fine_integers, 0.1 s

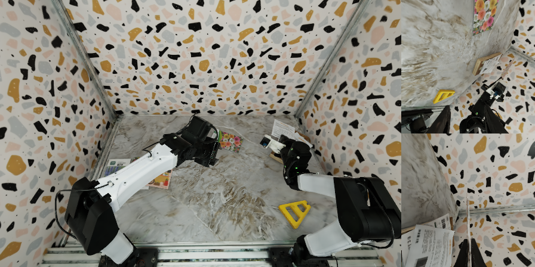R 448 -331 166, 97 -16 -19, 15 -24 96, 5. L 323 -16 220, 34 -60 -72, 74 -30 60, 39. Camera -55 61 795, 64 -2 -77, -1 -100 1
44788,-33141,16586,15914,10760,11428,501,32339,-1622,21970,20614,11806,6,3911

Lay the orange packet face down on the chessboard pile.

44792,-37087,14720,15449,10328,10089,0,32332,-1631,21969,20615,11804,5,4006
